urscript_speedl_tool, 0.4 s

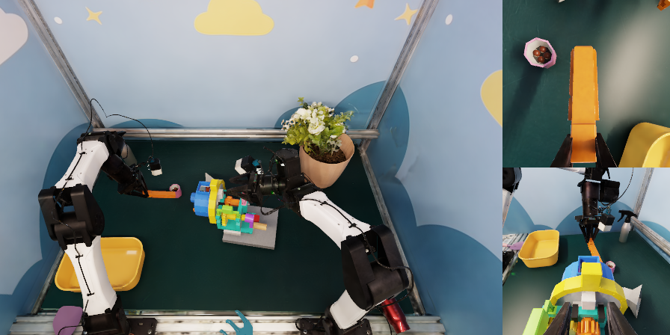R -52 653 461, -96 25 15, 15 -2 99, 37. L -366 773 519, 40 91 -5, 33 -20 -92, 21. Camera 898, 0 77 63, 100 0 0

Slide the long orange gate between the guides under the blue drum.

speedl(in_tool([0.000, 0.000, 0.000, 0.00, 0.00, 0.00]), a=5) # right
rq_move(159) # right
speedl(in_tool([0.016, 0.013, 0.053, -0.12, 0.33, 0.57]), a=5) # left
rq_move(255) # left
